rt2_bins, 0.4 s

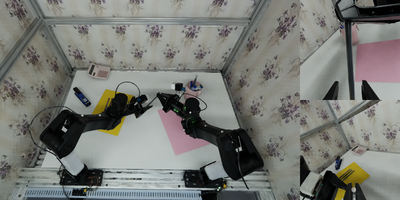R 355 -75 225, 65 76 1, 69 -59 -42, 4. L 352 -20 145, 48 -83 -28, -88 -42 -24, 31. Camera -118 -30 868, 57 0 -82, 1 -100 1

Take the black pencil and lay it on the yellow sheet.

0 128 128 129 128 127 129 255 128 127 128 127 128 129 255
